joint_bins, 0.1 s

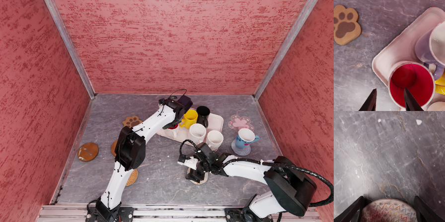R joints 43 87 36 -12 -16 -26, 202 -59 14, 14 48 -86, 96 -29 0, 74. L joints -38 129 121 -70 -26 -63, 424 61 122, 42 24 -88, 46 -89 -2, 41. Camera -119 62 883, 63 0 -77, 0 -100 1

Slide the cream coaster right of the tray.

111 117 120 120 121 112 199 128 128 128 128 128 128 107
